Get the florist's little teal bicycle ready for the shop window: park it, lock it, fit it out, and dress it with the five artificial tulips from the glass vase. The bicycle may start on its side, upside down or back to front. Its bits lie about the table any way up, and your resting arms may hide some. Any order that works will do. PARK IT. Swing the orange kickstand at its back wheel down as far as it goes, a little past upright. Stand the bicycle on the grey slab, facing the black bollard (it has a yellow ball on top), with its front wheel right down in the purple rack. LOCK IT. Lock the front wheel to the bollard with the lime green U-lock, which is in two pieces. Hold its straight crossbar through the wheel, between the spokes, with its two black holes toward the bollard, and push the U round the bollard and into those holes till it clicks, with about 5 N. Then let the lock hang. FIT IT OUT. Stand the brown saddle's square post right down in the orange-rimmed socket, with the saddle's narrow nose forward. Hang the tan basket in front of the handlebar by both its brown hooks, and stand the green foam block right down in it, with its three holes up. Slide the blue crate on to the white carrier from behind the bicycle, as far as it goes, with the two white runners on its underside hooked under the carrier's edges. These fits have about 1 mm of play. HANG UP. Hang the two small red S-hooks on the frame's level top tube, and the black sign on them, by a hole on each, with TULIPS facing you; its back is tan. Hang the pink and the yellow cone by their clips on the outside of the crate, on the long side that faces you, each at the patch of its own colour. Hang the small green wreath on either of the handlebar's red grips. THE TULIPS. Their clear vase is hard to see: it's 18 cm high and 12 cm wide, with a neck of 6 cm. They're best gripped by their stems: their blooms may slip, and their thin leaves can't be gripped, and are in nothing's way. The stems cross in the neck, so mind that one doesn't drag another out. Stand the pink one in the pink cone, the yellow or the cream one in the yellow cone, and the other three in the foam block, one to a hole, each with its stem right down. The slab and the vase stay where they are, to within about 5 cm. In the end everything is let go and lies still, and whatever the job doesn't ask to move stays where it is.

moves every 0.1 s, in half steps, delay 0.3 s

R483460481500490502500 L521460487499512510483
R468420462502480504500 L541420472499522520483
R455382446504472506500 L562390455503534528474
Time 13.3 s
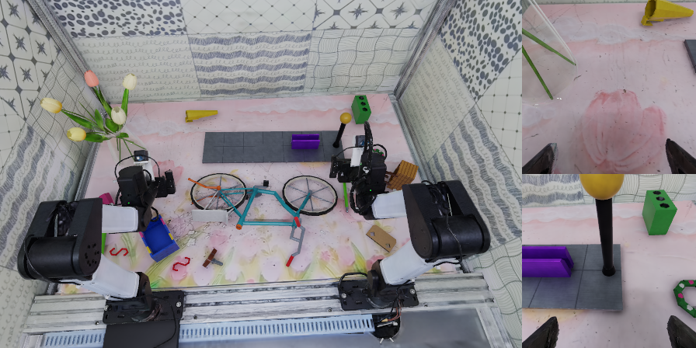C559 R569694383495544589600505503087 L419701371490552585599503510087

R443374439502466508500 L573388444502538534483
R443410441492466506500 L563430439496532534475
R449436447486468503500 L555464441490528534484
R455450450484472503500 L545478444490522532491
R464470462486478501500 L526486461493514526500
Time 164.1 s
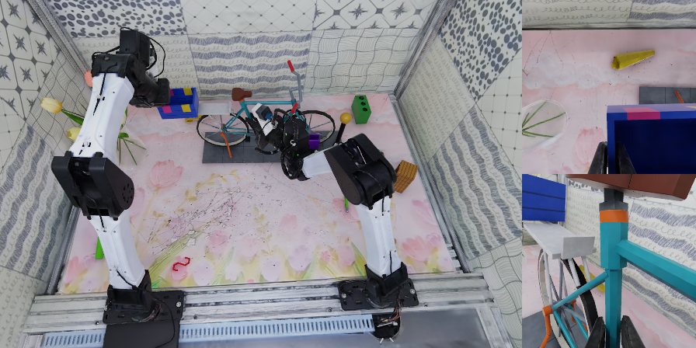C559 R491675408428501569568482571011 L430656405497586551600500505005

L492500502
L492500502
L492502502
L494508500
L488518497494494504495
L482518497494494504495
L482518497494494506495
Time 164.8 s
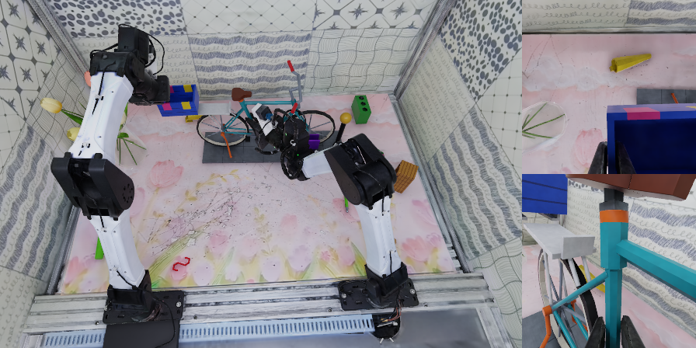C559 R491675408428501569568482571011 L431654405499585552600499505005

L484518497494496506495
L488516497496498504495
L490516499
L492514500
L494512502
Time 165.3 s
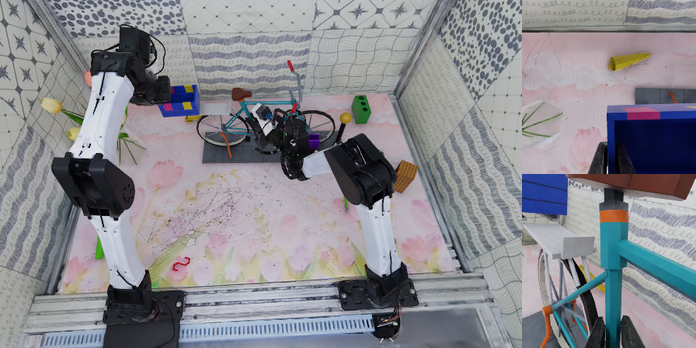C559 R491675408428501569568482571011 L431654405498586552600499505005

L494510502
L494510502
L494510500
L496510500
L498508498
L502506496
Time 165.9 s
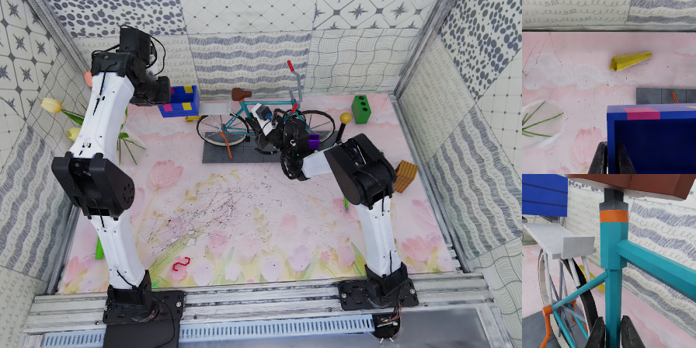C559 R491675408428501569568482571011 L431655405498586552600499506005

L502508496
L500506496
L498506496
L496506496
L496506496
L494506496
L492506496
L492506496
L492506494
L494506496
L494506496
L494504496
L494504496
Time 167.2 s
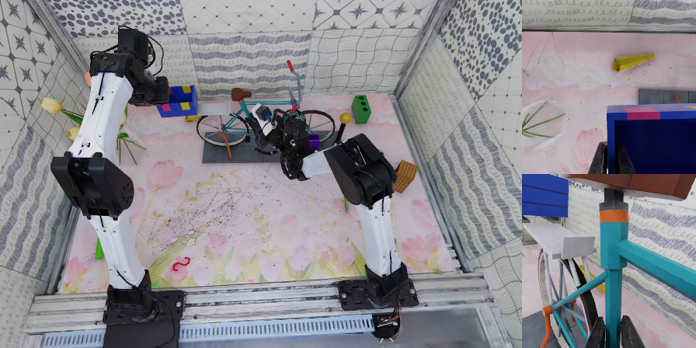C559 R491675408428501569568482571011 L430655406497586552600499507005

L496504496
L496504496
L498502496
L502492500
L506484506506498496495
L508480508506498496495
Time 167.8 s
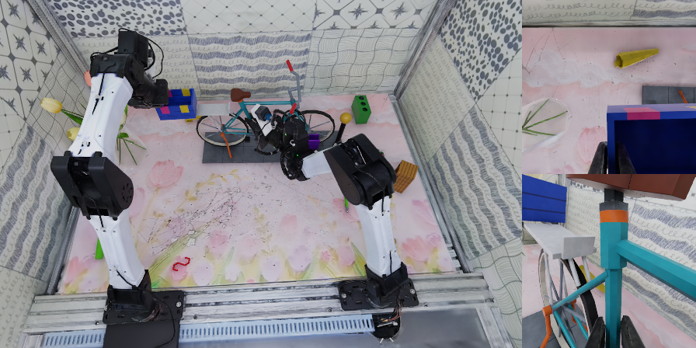C559 R491675408427501569567481571011 L428658404496587549600501506005

L508480508506498496495
L506482508506500496495
L506484506506498496495
L506488504
L506488504
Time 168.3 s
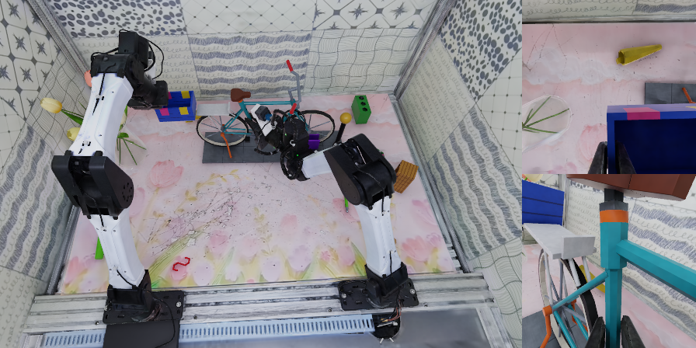C559 R491675408427501569567481571011 L428658404496588548600502506005

L502488504
L500490504
L500494502
L502494502
L502496502
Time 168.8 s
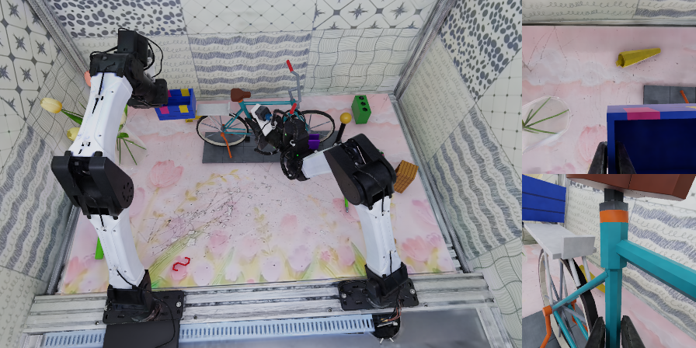C559 R491675408427501569567481571011 L428657405496587549600501507005

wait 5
L502498498
L504498498
L504498498
L504498498
L504498498
L504498498
L506498498
L506498498
L506498498
L506498498
hold
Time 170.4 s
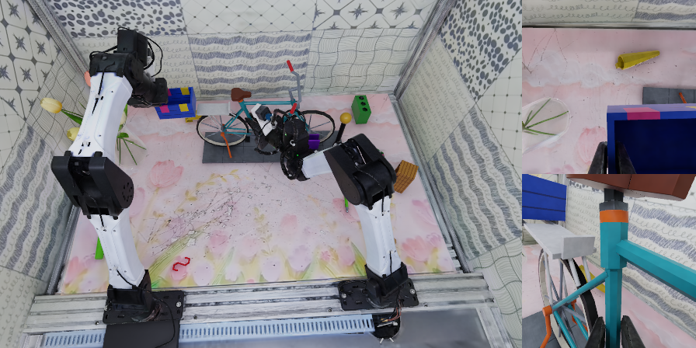C559 R491675408428501569568482571011 L428657405496587550600500508005

hold
hold
hold
L498502498
hold
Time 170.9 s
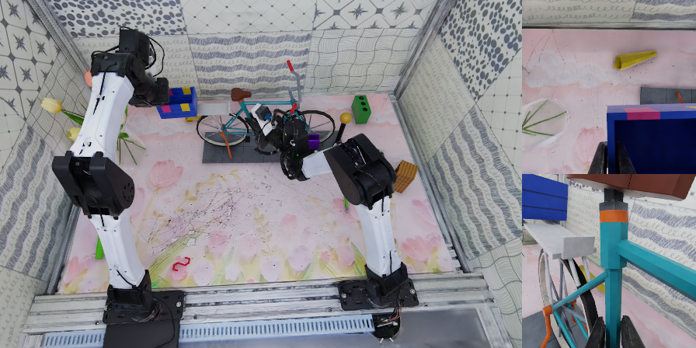C559 R491675408428501569568482571011 L429656405496586550600500507005

L500504498
L500504498
L500506498
L500506498
L500508498
L500508498
L500510498
L500510498
L500508498
L500504498
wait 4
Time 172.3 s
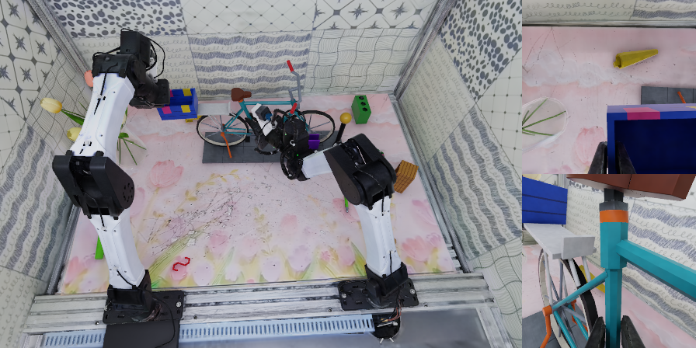C559 R491675408428501569568482571011 L429658405496587550600500507005

hold
hold
L502500498
hold
L504500498
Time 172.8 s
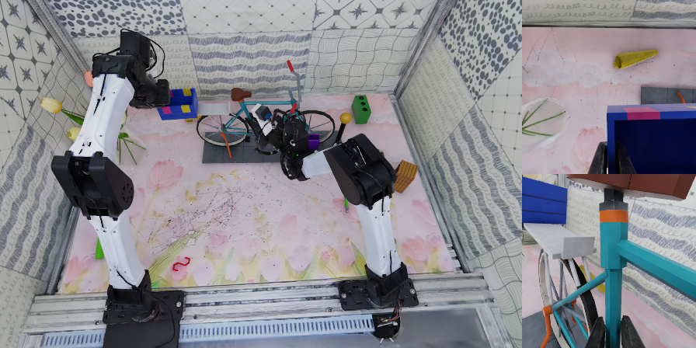C559 R491675408428501569568482571011 L430658405496586550600500507005

L506500498
L506500500
L506500500
L506500500
L506500500
L506500500
L504500500
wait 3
L500500500
L502502500
L504502500
L506502500
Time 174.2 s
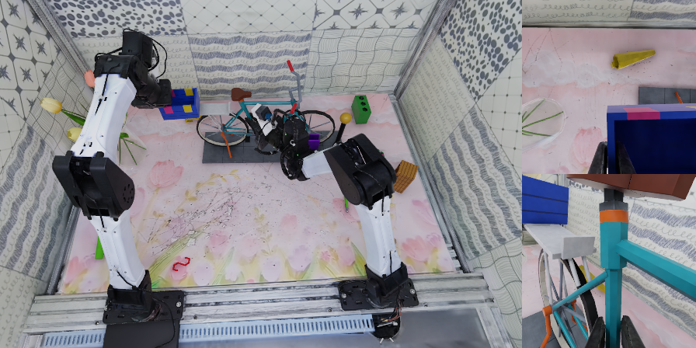C559 R491675408428501569568482571011 L431657405497586550600500507005

L508502502
L510504503
L512504503
L514506505
L514506505
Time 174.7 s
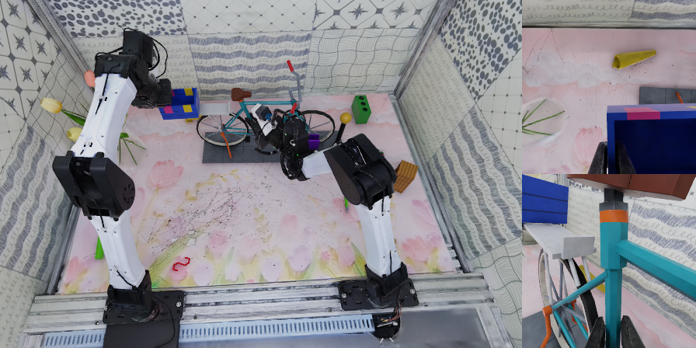C559 R491675408428501569568482571011 L431657405495586550600501507005

L516508505
L518508505
L520508507
L522508507
L524508507500504496495
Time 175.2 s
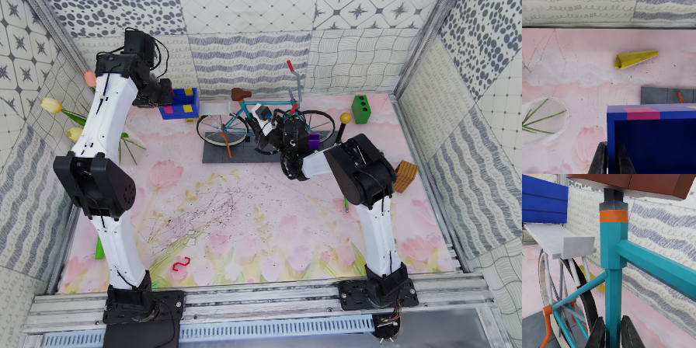C559 R491675408428501569568482571011 L431656405494586550600503508005

L524510507500504494495
L522510507498504494495
L522510507498506494495
L522510507498506494495
L522512507498506494495
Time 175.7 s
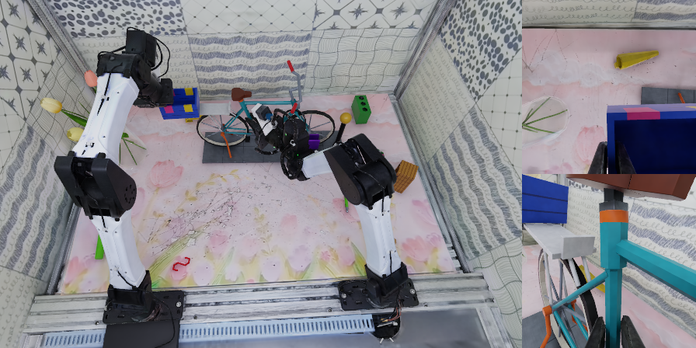C559 R491675408428501569568482571011 L431656405493586550600504509005

L522510507500504494495
L518510507500504494495
L512508505
L504506502
L498506502
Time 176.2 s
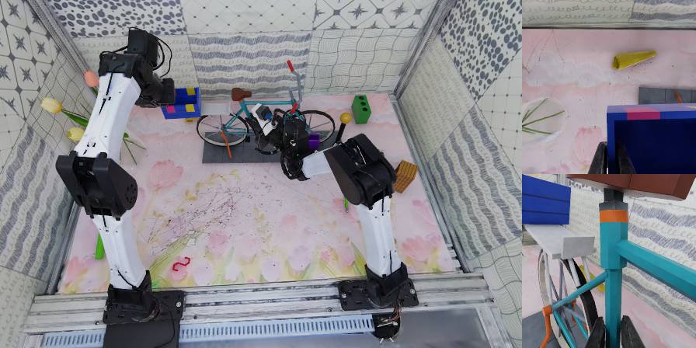C559 R491675408428501569568482571011 L433656405494586550600503508005

L496504502
L496504502
L494504500
L494502500
L490502499
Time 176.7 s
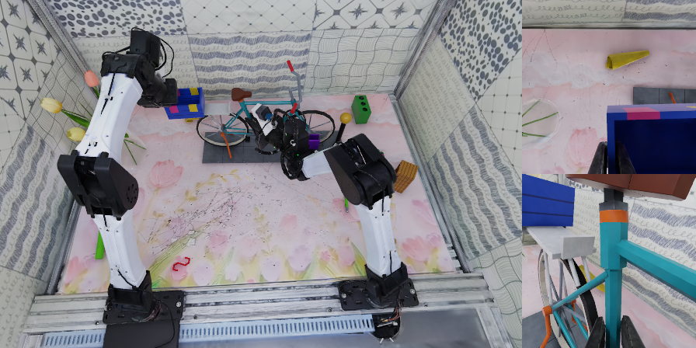C559 R491675408428501569568482571011 L435657405497586550600500506005

L488498497
L488500497
L488498497
L490500497
L492498498
L496498498
L498500498
L500498500500500504495
L498500500
L500500500
L504500502500502504495
L504498502
L506498502
L508498504
L510498505500504504495
L512500505
L514500505
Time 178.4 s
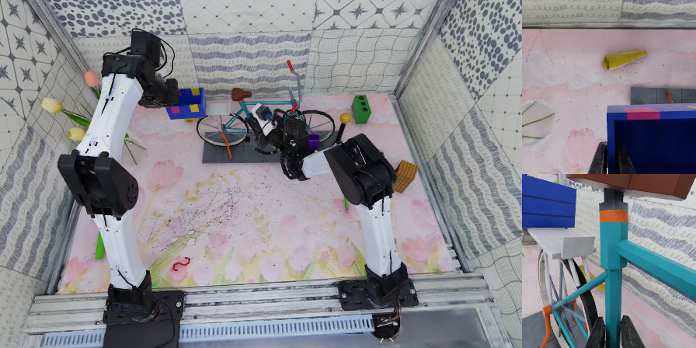C559 R491675408428501569568482571011 L436657406498586551600499505005

L514500507
L516502507498506500495
L516502507
L514502507
L518502505
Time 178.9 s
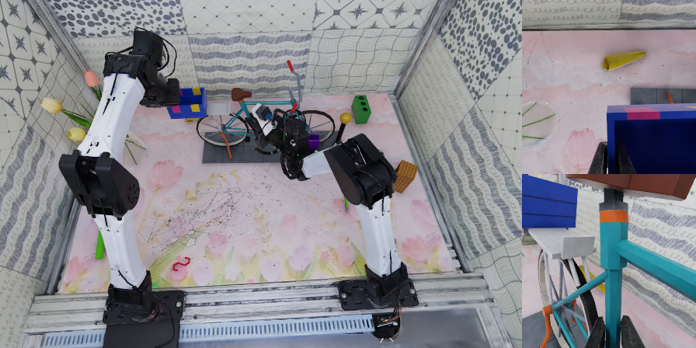C559 R491675408428501569568482571011 L436657406497586551600500505005

L520502505
L520502505
L522502507498504498495
L520502505
L520504505
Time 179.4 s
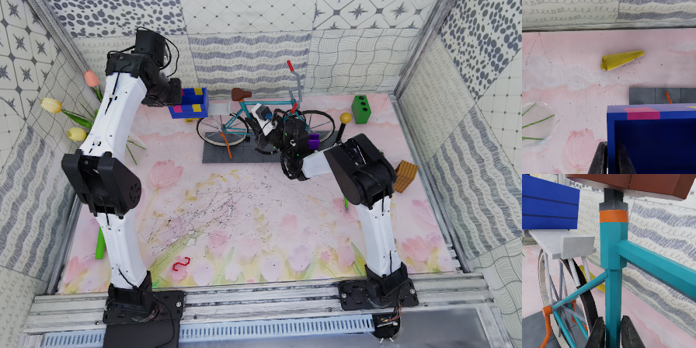C559 R491675408428501569568482571011 L438657406498586551600501503005

L520504505500504498495
L520502505
L520504505
L522504505
L522504505498504498495
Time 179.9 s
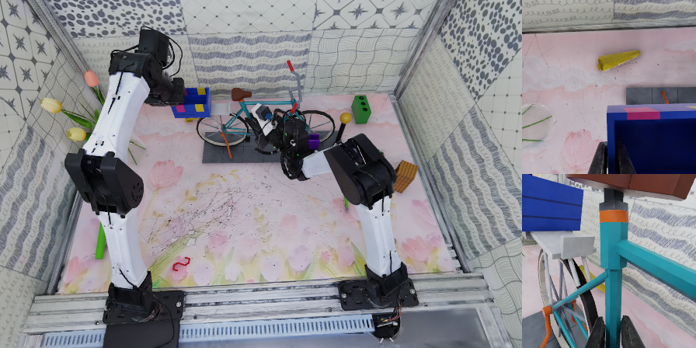C559 R491675408428501569568482571011 L440657406498586551600501502005

L522504505
L520504505
L514504503
L512504503
L510504503
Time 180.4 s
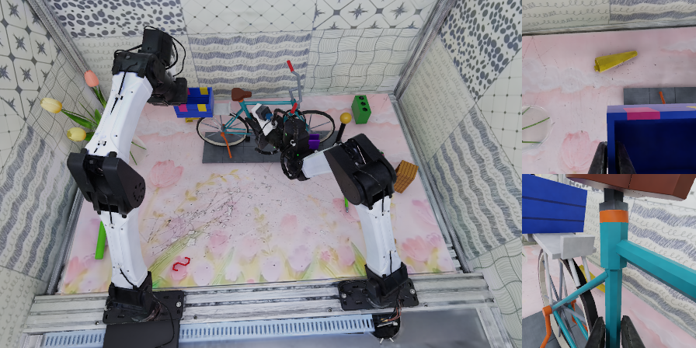C559 R491675408428501569568482571011 L442657407499586551600501501005

L510504503
L510502503
L508502502
L506502502
L504502502
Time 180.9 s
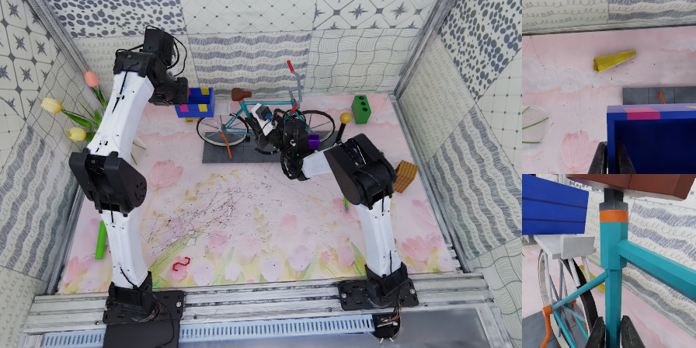C559 R491675408428501569568482571011 L442657407499586550600501500005

L504502502
hold
hold
hold
L500502502500500500514
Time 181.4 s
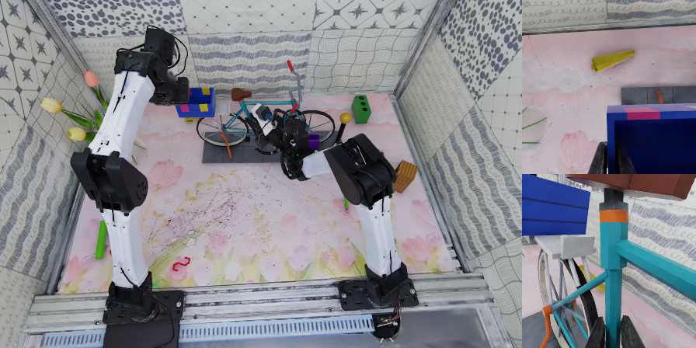C559 R491675408428501569568482571011 L443657407499587550600501500005

L500502500500500500506
L500500500
hold
hold
L498502498
L498502498
